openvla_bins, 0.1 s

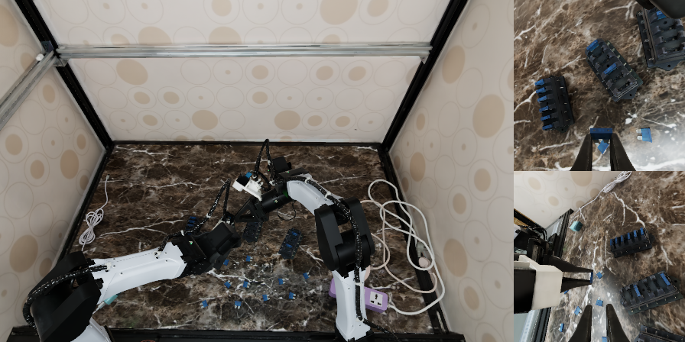R -54 138 901, -86 46 20, 7 -29 95, 14. L -131 220 903, -2 3 100, 86 52 -1, 16. Camera 929, -1 -62 -79

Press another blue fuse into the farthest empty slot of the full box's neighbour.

128 128 128 128 128 128 42 130 128 129 136 130 114 25
